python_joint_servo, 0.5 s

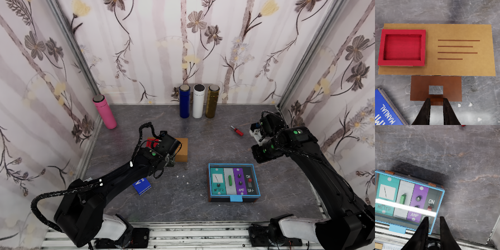R joints 14 75 76 -74 0 -2, 257 -240 211, 28 6 -96, 27 -96 2, 16. L joints -35 81 55 -36 -18 -31, 305 150 120, 55 -1 -84, -2 -100 -1, 18. Camera -116 62 882, 62 -2 -78, -1 -100 1
right.servo_j([0.236, 1.304, 1.325, -1.294, 0.008, -0.031])
right.gripper.move(0.016)
left.servo_j([-0.615, 1.422, 0.960, -0.623, -0.312, -0.541])
left.gripper.move(0.018)

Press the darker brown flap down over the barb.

right.servo_j([0.241, 1.319, 1.343, -1.339, -0.005, -0.018])
left.servo_j([-0.615, 1.422, 0.957, -0.623, -0.312, -0.541])
left.gripper.move(0.016)
